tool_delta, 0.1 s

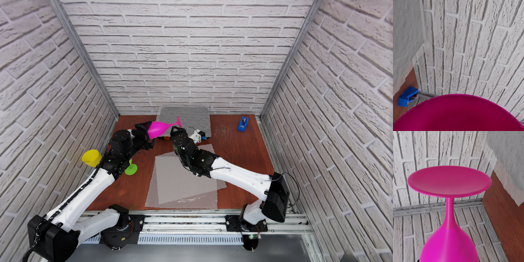R -92 562 439, -39 26 88, 9 97 -24, 61. L -216 582 477, 38 22 90, -9 -96 27, 79. Camera 891, 1 78 63, 100 -1 0

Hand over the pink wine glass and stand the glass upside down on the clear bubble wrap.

R505495528499495503499 L500500500500500500495
